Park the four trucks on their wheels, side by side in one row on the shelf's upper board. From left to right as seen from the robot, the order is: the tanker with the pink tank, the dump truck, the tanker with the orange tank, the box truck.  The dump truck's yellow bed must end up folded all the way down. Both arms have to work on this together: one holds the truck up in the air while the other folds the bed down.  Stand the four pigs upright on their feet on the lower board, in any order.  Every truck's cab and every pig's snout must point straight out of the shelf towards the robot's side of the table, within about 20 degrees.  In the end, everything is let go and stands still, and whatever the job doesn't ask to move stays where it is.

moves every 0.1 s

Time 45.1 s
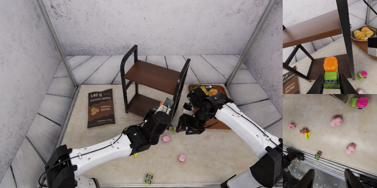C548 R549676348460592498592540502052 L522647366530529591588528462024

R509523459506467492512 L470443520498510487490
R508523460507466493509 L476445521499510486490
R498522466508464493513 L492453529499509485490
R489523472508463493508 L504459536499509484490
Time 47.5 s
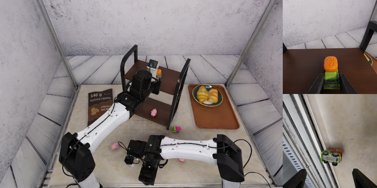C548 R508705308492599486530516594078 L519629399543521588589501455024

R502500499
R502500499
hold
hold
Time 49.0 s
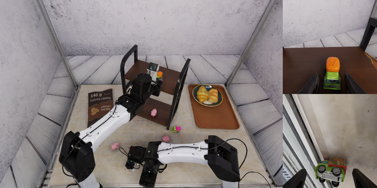C548 R509716307493599486529516594078 L520633399545519587589501454041

R501506499 L494504497
R502505499499502500492 L493502495
R502505499499502499492 L494498493
R502505499499502499486 L494494489
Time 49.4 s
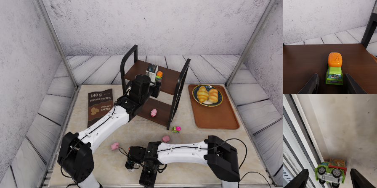C548 R508716307493599486529516594069 L518634398544520587589501455042

R503505499499502499491 L493493487
R502504499499502500473 L492493481498500498500
R501503499500502500477 L492492476497500497500
R500500500500501500488 L496491471494502491500
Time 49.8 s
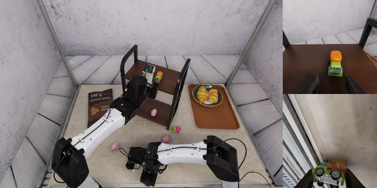C548 R509717307493599486531516594050 L515631394545519588589498455042

R502500499499501500490 L499491469491502486500
R503497499499500499490 L507493466487505479500
R504493498499500499490 L513496464484506475500
R502483500499501501490 L516498463480508471500
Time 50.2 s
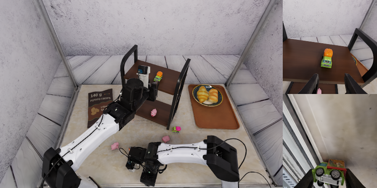C548 R509717307493599486531516594050 L515626384551517584585476453042

R500474501498501502490 L517497461478508469500
R495463507498504509490 L516496459476509468500
R487452513498506516490 L515496456474510467500
R483447525498509524490 L514496455472510467505
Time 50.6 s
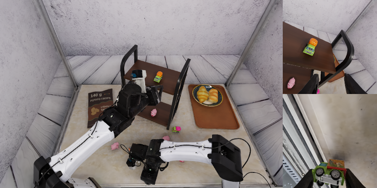C548 R509711308488598484534519592050 L518623372563514577568442456042

R482447532498511529490 L514496455471510468505
R485452535499512531490 L513498456471510471500
R489455534500511531490 L511500458471511474500
R491454534501510532490 L508502464475509479500
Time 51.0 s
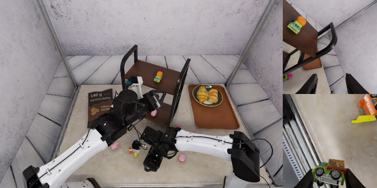C548 R508700320463592486541530586050 L521620359573511567542415468046

R491450535503509534490 L507502470478508483500
R494445536505508535490 L506504478485506489500
R496442536508507535490 L505505485490505494500
R501437536511506536490 L505506491493503498500
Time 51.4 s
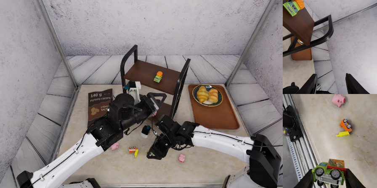C548 R511689331438578495543539581050 L521619354578510562530407478046

R506434535513506536490 L505505493496502500500
R512431533516505537490 L504505494497502500500
R516428531519504537490 L504504495
R522427526523503536490 L503503496
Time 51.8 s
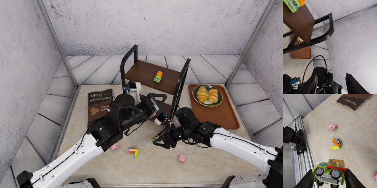C548 R518676342418556510539543581050 L521620353578511561529406480046

R526424523526503535490 L503503496
R525420521531503533490 L503503497
R523415521535503532490 L502503498
R516411521539503530490 L501502499
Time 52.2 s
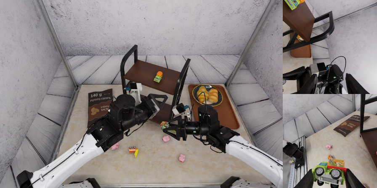C548 R528659350408527527536534587050 L522620352579511561529406480046

R513409520541503529490 L501502500
R507409516540503528490
R505410512540503527490
R505418507536502524490
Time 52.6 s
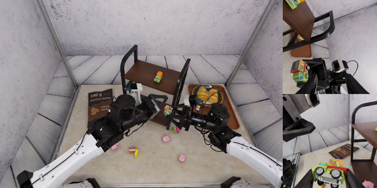C548 R530640356406495534533514593050 L522620352579512560529406480046

R508426503533502522490
R510436499528502519490
R510443495525502517490
R509455495519502512490
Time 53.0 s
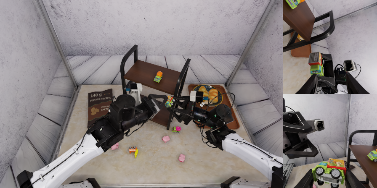C548 R530628358409475532533501594050 L522620352579512560529406480046

R508465496514502509490
R507473497511502506490
R507477498508502505490
R506479498507502504490
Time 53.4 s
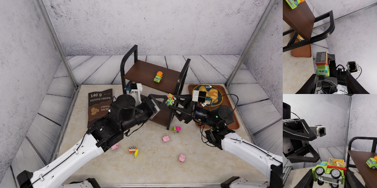C548 R531626357409470531533497594050 L522620352579512560529406480046

R506480498507502504490
R505480498507502504490
R505481498506502504490
R504485499504501503490
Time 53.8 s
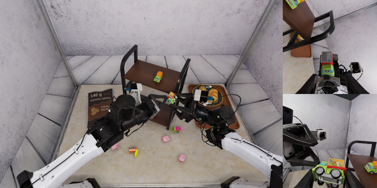C548 R532622357410467530533494594050 L522620352579512560529406480046

R503492500502501502490
R502496500
hold
hold
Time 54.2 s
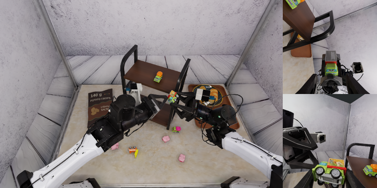C548 R532621357411465530534493594050 L522620352579512560529406480046

hold
hold
hold
L504500504499498500500
L507499508499495500500
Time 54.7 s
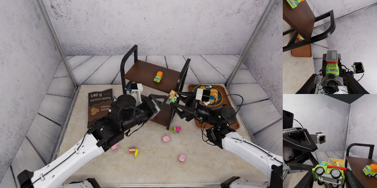C548 R532621357411465530534493594050 L523622352579513560530406481046

L516499514498495499500
L521494518499495498500
L517488517501496497500
R499501499 L512487512502497497500
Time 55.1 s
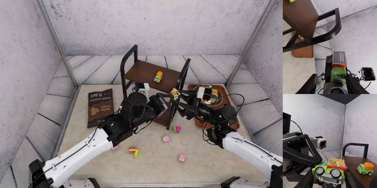C548 R534620360414464535539495592050 L529624357577516562532406485046

R495502493501496498490 L507489507502498497500
R493503491501495498490 L505490504502499498500
R493503490502495497490 L505490503502499498496
R493503490502495497490 L505490503502499498500
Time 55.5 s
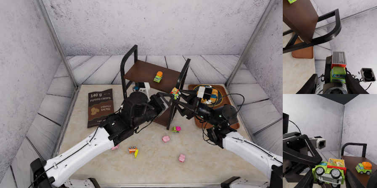C548 R535620360414464536540495591050 L529624357576516562532406485044

R493502491502495498490 L504490503502499498493
R493502491502495498490 L504491503502500498495
R494502491502495498490 L504493503502500498475
R494502491502495498490 L503494503502500498478
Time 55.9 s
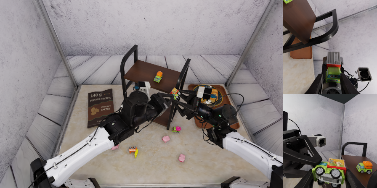C548 R534621360414465536540496592050 L530622357577514562530406484022

R494501491502495498490 L503496504501499499488
R495500491503496499490 L502500504
R495500491503496499517 L502500504
R495499491503496499517 L502500504
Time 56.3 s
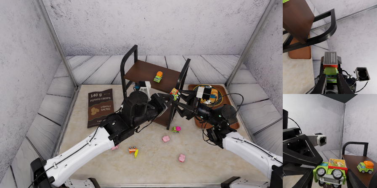C548 R534621359413465535539496592060 L531622357577514562530406484016

R496499492503496499512 L501501505
R499499496502498499500 L499500503501499501500
R501499494502497500500 L496502506503499504500
R503499493502497500500 L492503508506499508500
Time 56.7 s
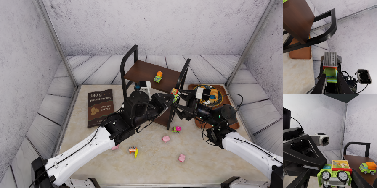C548 R533621359412465534538495592066 L531622357577514562531406483016

R509504491502497499500 L482505515511498516500
R515509490502497497500 L473506522515497523500
R522523495500500493500 L462506533519494530500
R528531507499506490500 L458505536522493536500
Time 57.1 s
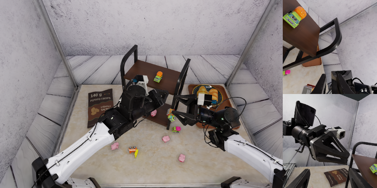C548 R534624351407470521526487596066 L524623366571520567549417472016

R536549532494517485500 L466501531522495539500
R537564547491522480500 L475499529521495540500
R539578550488523476495 L489501529519496540500
R541586548487523473495 L499505528517496541500
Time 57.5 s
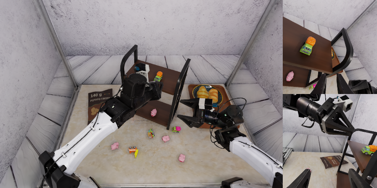C548 R542638356405488528530481594063 L521621377559527576575446461016

R543591544486520471494 L504508525515497539500
R544593540486518470500 L506508521514498538500
R542593541485513469495 L508507515512500534500
R540593540485510468500 L509505514511500531500
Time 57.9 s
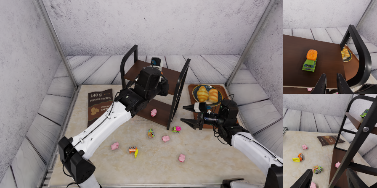C548 R550659365407514533530481593057 L527624386548534581588479456016

R538594535484504468495 L508506514509500525500
R537597528483499467500 L509508515507500520500
R538596518482494470500 L506511514504500514500
R539595508481490471500 L504510514502500509500
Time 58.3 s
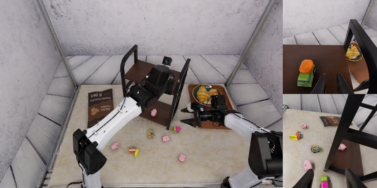C548 R554681375410537522517485597053 L532628393543537583589497455016

R539585499482489476500 L501507509501500506500
R537574493482489480500 L498501506501500503500
R533556491485493484500 L495496502
R530544492487497486500 L494491500
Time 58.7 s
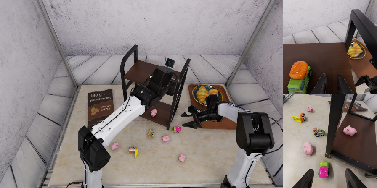C548 R558697378411546507503491600053 L534632395542539582589501454016

R527533490489500487500 L494490499
R525527492490502487500 L495490498
R524526492489504488500 L494491498
R524526493489505488500 L494491498
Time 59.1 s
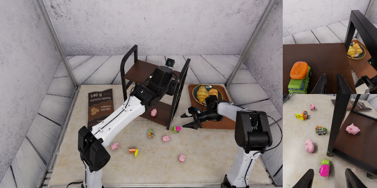C548 R559698377412547505500491600053 L534632395542539582589501454016

R524526493489505488500 L495491498
R524526493489505488500 L495492498
R521524493489504489500 L495492498
R515520493492502490500 L495494498
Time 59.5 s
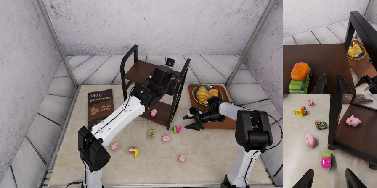C548 R563701377414551505504497600053 L534631395542539582589501454016

R509514494495501492500 L495494498
R505507497498500494500 L496495498
R503504499499500497500 L496495498
R502501500 L497497498
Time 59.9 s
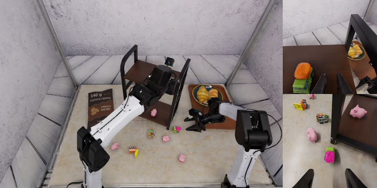C548 R565704376417556503504501600053 L533629395542538583589501454016

hold
L500502500
R500499502 L501504500
R499499502 L501503501
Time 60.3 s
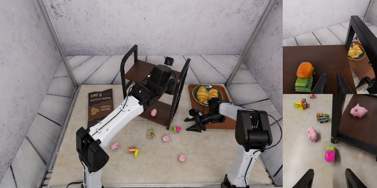C548 R565704375418556503504501600053 L533629394542537583589501454016

L501503501
L501502501
L501502501
L501502501
L501502501
L501502501
L501502501
R497503505502502500500 L502502497499504501506
R496508510504505500500 L504502494499508501506
R489517509503507501500 L504501487499514502510
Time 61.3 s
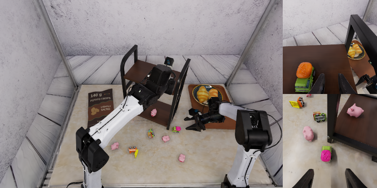C548 R565706378418556506506498600053 L533629394544538582588502452023

R484524505501508501500 L503499480499520503507
R477523501500505501500 L500497469500526504510
R474520501500503501500 L498493462501530504506
R480515500 L497493454502533503510
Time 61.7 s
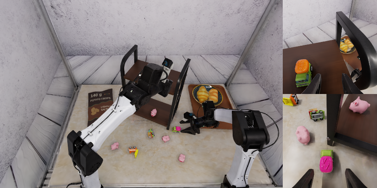C548 R558713377417556509509498600053 L531627388558540571576504435035

R486512498498502500500 L498493450503535502507
R493508497 L497496445504537501510
R496505498 L497496442506539500506
R498505496498501499491 L499505447506539498500
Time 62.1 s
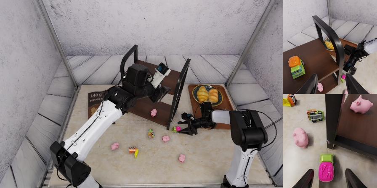C548 R556714377417555510510498599051 L526624375577537551552508415046

R498505495497500499491 L502513454506537497500
R498506494497500499487 L510533470504534497500
R498505495497500499491 L516546484503530497500
R498504495498500499473 L517560493501527496500
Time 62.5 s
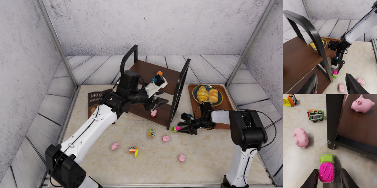C548 R556715377417555509510499599031 L526634368589536528527508404046

R499504496498500499477 L517569499500525496500
R500503497498501499488 L513577498498524495500
R501503497499500499491 L509577494497523494500
R501499496498500499491 L503567488497520494500
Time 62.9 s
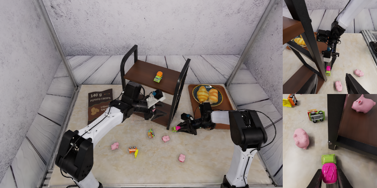C548 R555715377417555509511500599024 L528661369593536509509501400046

R502495495497500499491 L500556485497517494500
R502484491497500499490 L499540486498513495500
R502473486496499499490 L499530488497509496500
R504457475496499501490 L500518490498507497500
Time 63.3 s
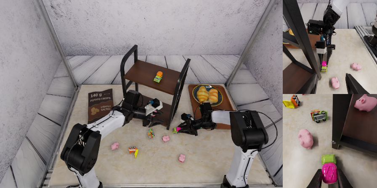C548 R556713374418556506511505599024 L527673367594534500500498400046

R504444469499498503490 L500512492498505497500
R502439463501498505490 L501509492498504498500
R499442459500498507490 L500510493497504498500
R488445470499498508490 L500511492496504499500
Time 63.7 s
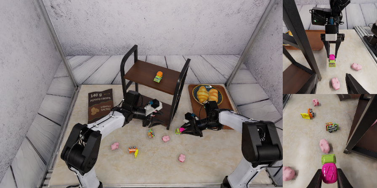C548 R556698364417556505510505599024 L528673367595533499499499400046

R478445483499498509490 L500511492496504499500
R468447499500498510490 L500510494497503500500
R461446510501497510490 L500507496
R468453513503497509490 L500502498
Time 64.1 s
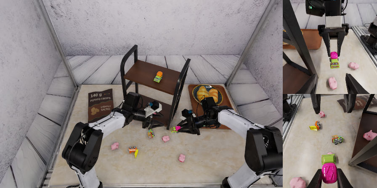C548 R547686361415552501506508600024 L528675366595532495496497400046

R476461511504498508490
R488474507503499507490
R493481505502499506490
R495481505503499505490
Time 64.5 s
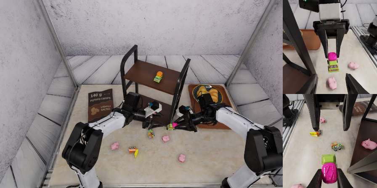C548 R544683362414551500505508600024 L528675365595532495496497400046

R496482505504499505490
R496483504504499505490
R496484504503499505490
R496485504503499505490
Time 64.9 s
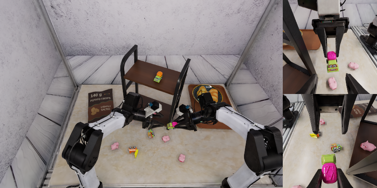C548 R543681363413549501505507600024 L528675365595532495496497400046

R497488503503499504490
R499494501
R500497500
R501498501
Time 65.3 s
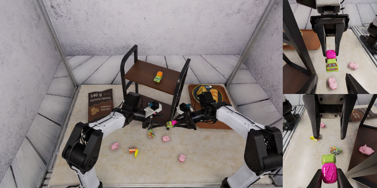C548 R543679364411546500504506600024 L528675365595532495496497400046

hold
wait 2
L502503502499496503500
L504506504500492506500
L511507503500489508500
